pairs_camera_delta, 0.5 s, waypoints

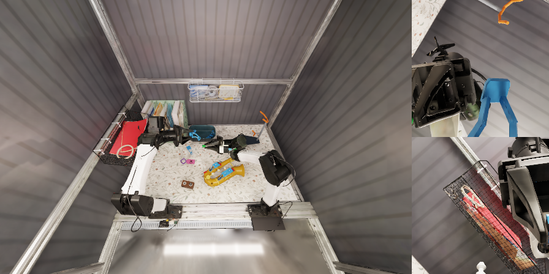R 6 53 713, -96 8 -28, -2 -98 -20, 12. L -84 -15 674, 88 -7 47, 9 -94 -32, 31. Camera 897, -1 -63 -77

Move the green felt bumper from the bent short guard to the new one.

R: position x=+0 y=+0 z=+0 grip=-12 | L: position x=-3 y=-53 z=+44 rotation rx=+12.4 ry=-13.0 rz=+9.7 grip=-31
